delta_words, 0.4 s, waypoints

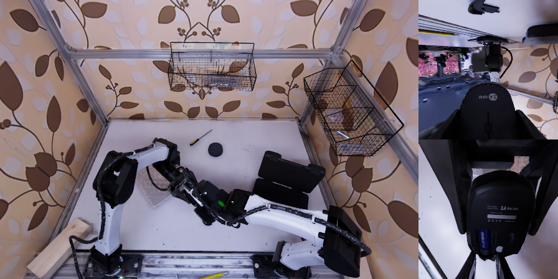R -39 755 306, -43 82 38, 63 -3 77, 20. L -67 748 343, 75 27 -61, 63 -2 77, 58. Camera 893, -1 77 63, 100 1 0

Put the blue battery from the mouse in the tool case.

R left 7 down 3 away 5 tipaway 0 open 1 L left 1 up 1 tipnear 1 close 41
